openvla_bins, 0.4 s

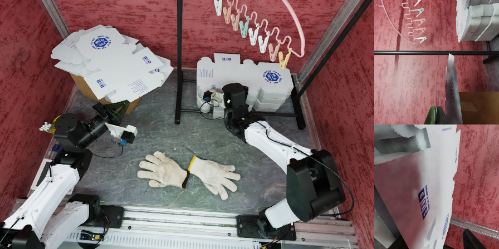R 188 -124 829, 21 -56 80, 8 -81 -59, 53. L -199 -67 703, 66 -65 37, -1 49 87, 2. Camera 853, 1 -50 -86

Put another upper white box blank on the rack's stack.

124 132 97 145 129 132 140 133 150 105 129 140 150 0
